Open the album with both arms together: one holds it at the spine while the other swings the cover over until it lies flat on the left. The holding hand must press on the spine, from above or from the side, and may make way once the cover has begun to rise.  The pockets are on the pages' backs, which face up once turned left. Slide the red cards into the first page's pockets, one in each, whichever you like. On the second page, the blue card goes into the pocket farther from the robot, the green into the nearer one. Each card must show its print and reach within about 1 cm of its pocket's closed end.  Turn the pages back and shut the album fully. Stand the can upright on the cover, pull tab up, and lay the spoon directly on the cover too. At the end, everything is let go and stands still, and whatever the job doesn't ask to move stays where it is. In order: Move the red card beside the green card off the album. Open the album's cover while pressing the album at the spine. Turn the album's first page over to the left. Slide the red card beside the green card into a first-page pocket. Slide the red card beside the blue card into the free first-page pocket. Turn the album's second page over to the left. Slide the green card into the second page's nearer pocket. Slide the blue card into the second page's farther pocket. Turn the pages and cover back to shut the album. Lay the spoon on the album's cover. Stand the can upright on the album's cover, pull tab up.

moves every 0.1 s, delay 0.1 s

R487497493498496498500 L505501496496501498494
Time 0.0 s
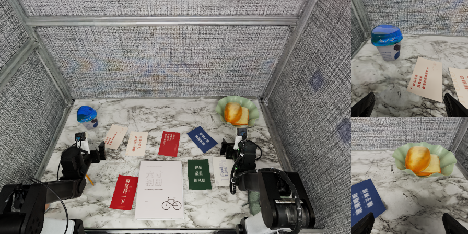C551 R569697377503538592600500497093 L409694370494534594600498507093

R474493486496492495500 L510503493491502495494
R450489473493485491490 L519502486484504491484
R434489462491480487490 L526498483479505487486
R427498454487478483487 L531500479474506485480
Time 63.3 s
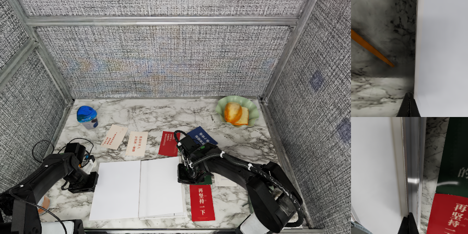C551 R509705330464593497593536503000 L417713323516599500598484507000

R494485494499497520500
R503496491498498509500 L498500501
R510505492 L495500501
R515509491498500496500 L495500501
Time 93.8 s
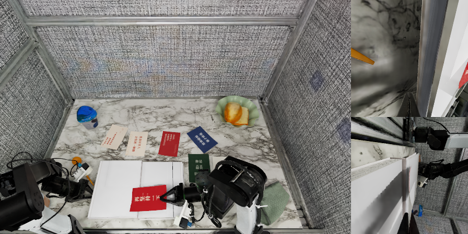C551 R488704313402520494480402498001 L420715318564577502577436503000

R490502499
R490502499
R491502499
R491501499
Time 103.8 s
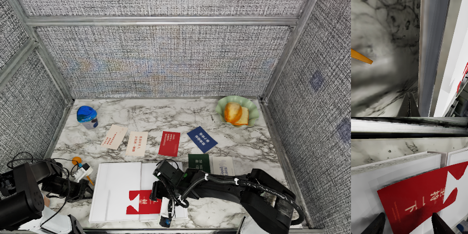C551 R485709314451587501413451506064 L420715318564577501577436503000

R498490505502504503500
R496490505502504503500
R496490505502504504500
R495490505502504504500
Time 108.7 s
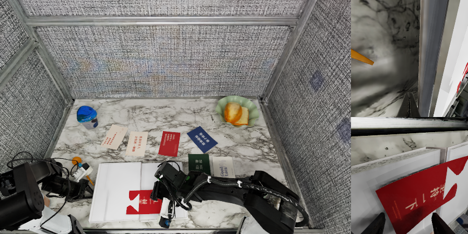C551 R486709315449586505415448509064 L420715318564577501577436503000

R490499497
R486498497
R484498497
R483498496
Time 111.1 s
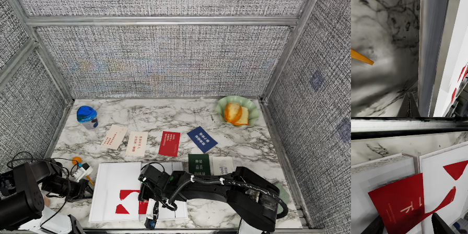C551 R474709314451587506414451509064 L420715318564577501577436503000

R499497500
R499497501
R499498501
R499498502
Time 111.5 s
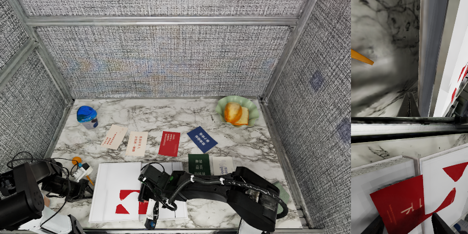C551 R474709313451587505413451509064 L420715318564577501577436503000

R499498502
R499498502
R493497502
R487496503
R481495502
R479495502
R480495502
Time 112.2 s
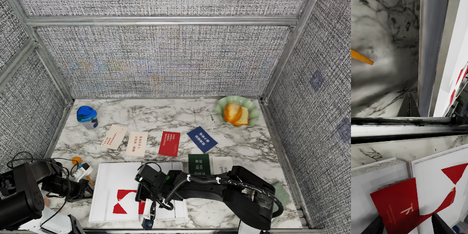C551 R471708313451587504413451509064 L420715318564577501577436503000

R481495503
R482497504501502495500
R483499505501502490500
R489500505501502491500
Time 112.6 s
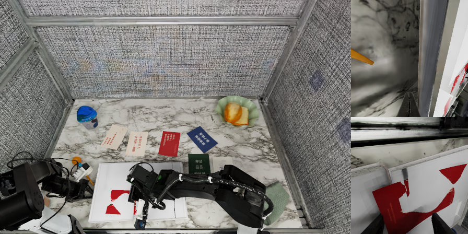C551 R464707312452588503412452509064 L420715318564577501577436503000

R495503503501502489500
R501504503501502488500
R497504503501501488500
R500504503501501491500
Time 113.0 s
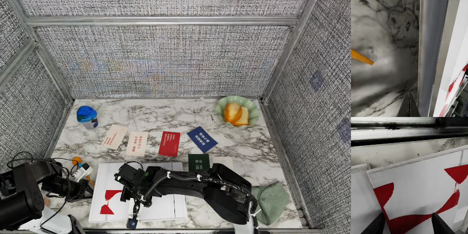C551 R460707312461592502409461509064 L420715318564577501577436503000

R501504503501501492500
R500504503501502492500
R496504503501502491500
R497504503501501492500
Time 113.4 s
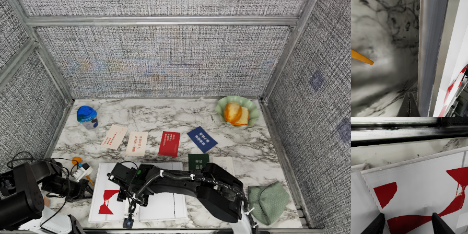C551 R458707312467595501406467509064 L420715318564577501577436503000

R500504503501501495500
R502503503502501497500
R502502503
R501502503
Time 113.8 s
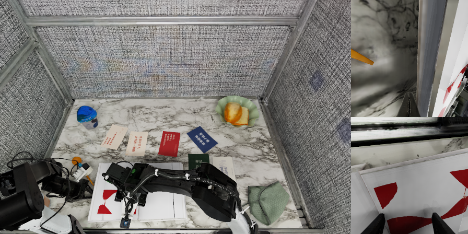C551 R458707312471596501405471510064 L420715318564577501577436503000

R500502503
R500502503
R500502503
R500502503
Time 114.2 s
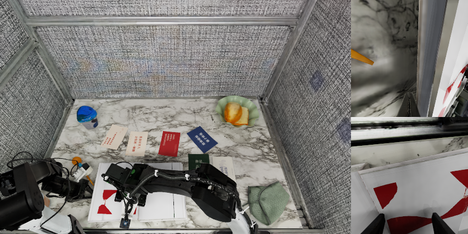C551 R458708313472596502405472510064 L420715318564577501577436503000

R500502502
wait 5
R501502500
R501502500
R501502500
R505502501
R508502502
R514499501500500500495
R519495500500499500495
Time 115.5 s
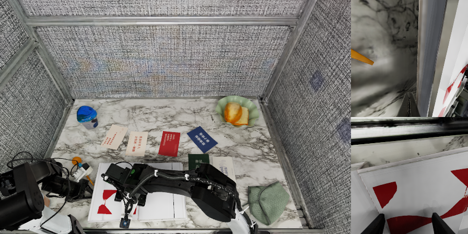C551 R458708313472596503404472510063 L420715318564577501577436503000

R524493499499499497481
R525492498499499494483
R524490496499499493491
R519487495500499495500
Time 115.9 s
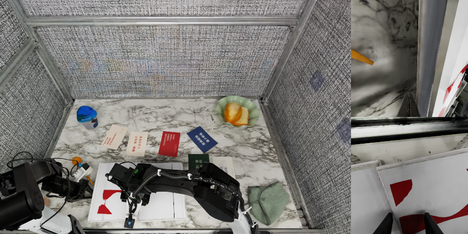C551 R462709313476597502403476510043 L420715318564577501577436503000

R516485495500499496500
R514483496500499498500
R512481497500499499500
R511481497500499494490
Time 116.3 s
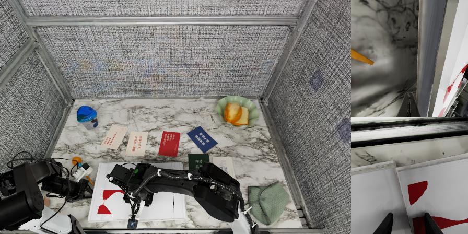C551 R466710312482598502402482511043 L420715318564577501577436503000

R508481498499499491490
R503483499499499491492
R505494499499499491500
R511500496498499492500
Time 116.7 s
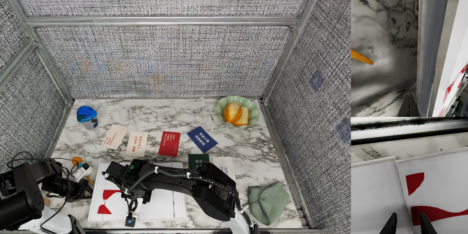C551 R466706313488599502401488511031 L420715318564577501577436503000

R510497495499499495500
R505492496
R502490497
R501490497
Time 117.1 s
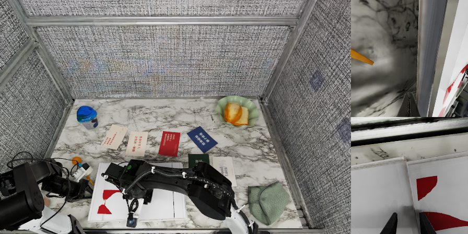C551 R469708313495600501401495511031 L420715318564577501577436503000

R500490497
R500490497
R499491498
R499492499
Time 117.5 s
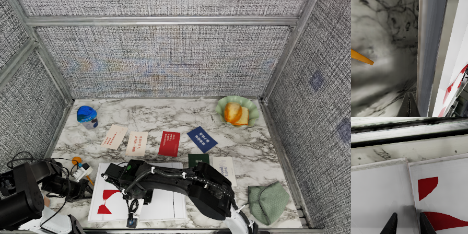C551 R469708313496600501401496511031 L420715318564577501577436503000

R499492500
R498492500
R498493500
R499495500
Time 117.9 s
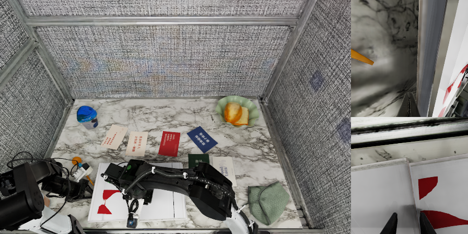C551 R469707312495600501401495511031 L420715318564577501577436503000

R499498500
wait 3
R499504499
R499506499
R498509499
R497511500
R497514500
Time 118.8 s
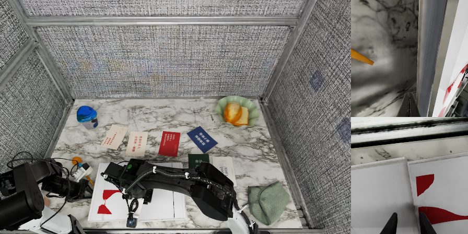C551 R469705312494600501401494511031 L420715318564577501577436503000

R497516499
R498516499
R500517498
R501517498498500497500
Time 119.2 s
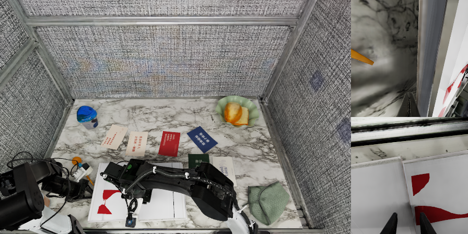C551 R467705313492600502401492510031 L420715318564577501577436503000

R502517498498500497500
R502516498498500497500
R503516499499500497500
R503516499499500497500
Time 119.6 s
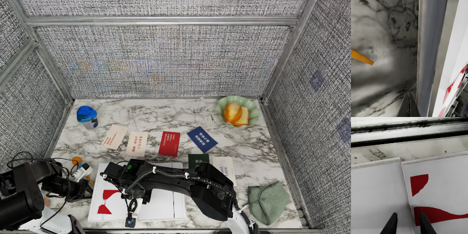C551 R467706313492600501401492510031 L420715318564577501577436503000

R503513499
R501507500
hold
hold
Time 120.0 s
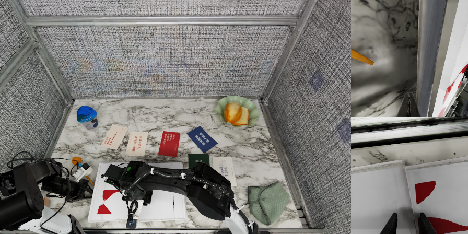C551 R468709312494600500401494510031 L420715318564577501577436503000

hold
R498500500
R496500500
R494500500
R492500500
R491500499
R491500499
R492500498
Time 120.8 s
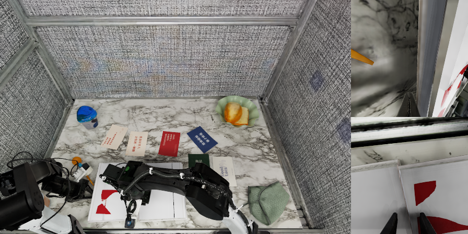C551 R466709312493600501401493510031 L420715318564577501577436503000

R494500498
R494500498
R493500498
R493500498
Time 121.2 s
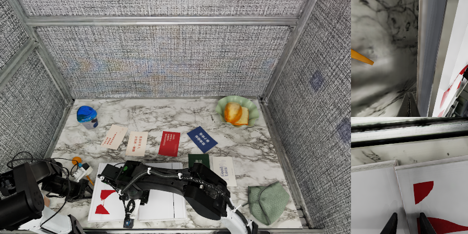C551 R465709312495600500401495510031 L420715318564577501577436503000

R493500498
R493500498
R493500499
R494500498
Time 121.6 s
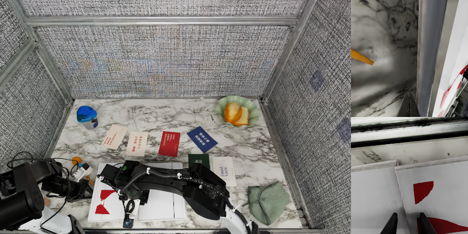C551 R465709312496600500401496510031 L420715318564577501577436503000

R495500498
R495500498
R495500499
R495500499
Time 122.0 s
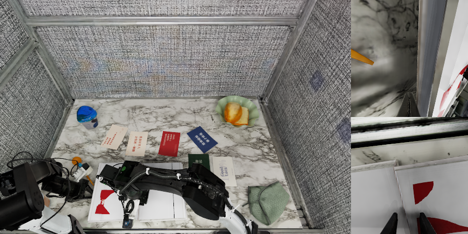C551 R465709312496600501401496511030 L420715318564577501577436503000

R495500499
R496500499
R496500499
R496500499
R496500499
R496500499
R496500499
R496500499
R497500499
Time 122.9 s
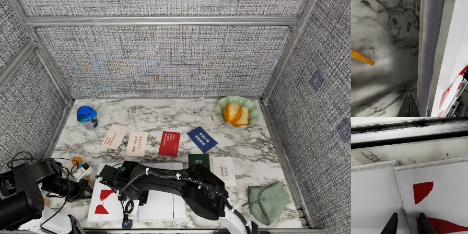C551 R465709312496600501401496510030 L420715318564577501577436502000

hold
hold
R502500502
R503500502
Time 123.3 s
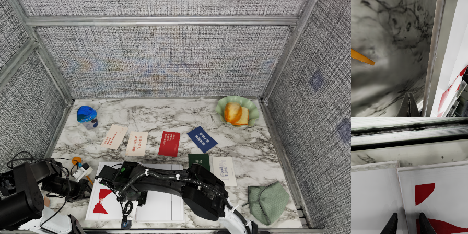C551 R463709311494600500401494510030 L420715318564577501577436502000

R503496502
R504492502
R505487502
R506482502
R506483502
R508485503
R515490504501501495500
